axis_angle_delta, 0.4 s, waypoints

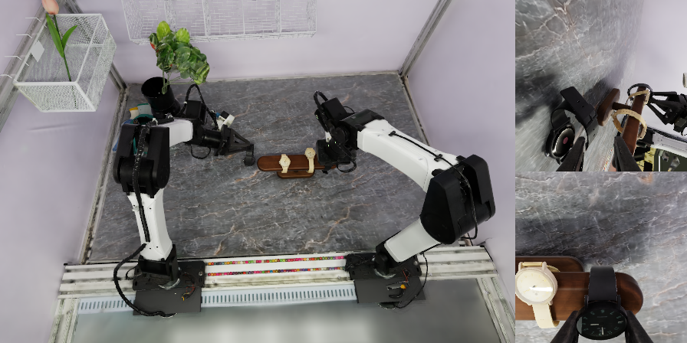R 302 -179 103, 23 -1 -97, -1 -100 1, 40. L 391 81 64, -2 -91 -42, -1 -42 91, 25. Camera -110 40 841, 46 0 -89, -4 -100 -2

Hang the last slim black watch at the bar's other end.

right position: 0.0 0.0 0.0; gripper: 3.6
left position: -0.1 -0.3 -1.0; rotation: 0.84 0.45 0.29 1.8; gripper: 2.4
